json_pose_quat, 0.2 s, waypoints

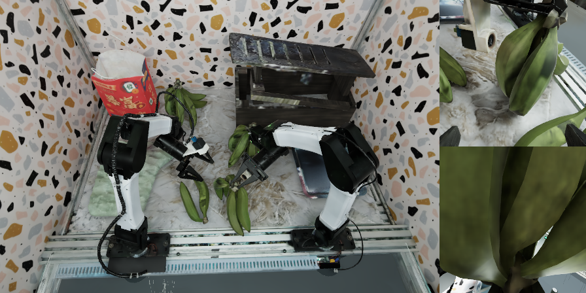R 143 -16 160, -59 77 -25, -73 -64 -27, 22. L 228 82 104, -45 -80 -39, -89 41 20, 89. Camera -179 46 851, 56 -2 -83, -3 -100 0
{"right": {"position": [0.143, -0.016, 0.160], "rotation": [0.347, -0.748, 0.250, 0.507], "gripper": 0.022}, "left": {"position": [0.228, 0.082, 0.104], "rotation": [0.502, 0.497, -0.671, 0.225], "gripper": 0.089}}

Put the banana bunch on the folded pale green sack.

{"right": {"position": [0.147, -0.016, 0.164], "rotation": [0.381, -0.764, 0.213, 0.476], "gripper": 0.011}, "left": {"position": [0.228, 0.071, 0.101], "rotation": [0.523, 0.484, -0.664, 0.228], "gripper": 0.090}}
